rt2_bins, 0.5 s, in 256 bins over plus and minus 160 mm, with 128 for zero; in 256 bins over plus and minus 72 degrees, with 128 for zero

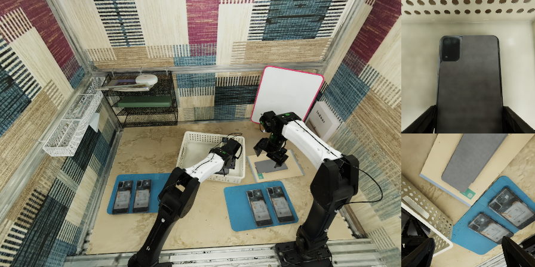R 339 -256 161, -2 0 -100, -79 -62 1, 85. L 435 -78 43, 52 -12 -85, -27 -96 -3, 76. Camera -72 88 879, 65 -7 -76, -14 -99 -2

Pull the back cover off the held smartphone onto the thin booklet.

0 128 128 128 128 128 128 19 102 143 178 130 120 123 90
